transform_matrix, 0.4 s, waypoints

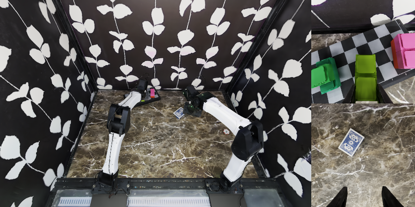R 381 -149 176, 40 -7 -92, -26 -97 -4, 51. L 599 169 84, 63 3 -77, 0 -100 -4, 31. Camera -136 81 884, 64 -1 -77, 0 -100 2
right matrix: 0.881 -0.259 0.395 0.381 -0.253 -0.965 -0.068 -0.149 0.399 -0.040 -0.916 0.176; gripper: 0.051
left matrix: 0.774 -0.004 0.633 0.599 -0.031 -0.999 0.032 0.169 0.632 -0.044 -0.774 0.084; gripper: 0.031

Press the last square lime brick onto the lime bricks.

right matrix: 0.881 -0.259 0.396 0.381 -0.253 -0.965 -0.068 -0.149 0.400 -0.040 -0.916 0.176; gripper: 0.052
left matrix: 0.726 0.011 0.688 0.612 0.008 -1.000 0.008 0.166 0.688 0.000 -0.726 0.084; gripper: 0.016
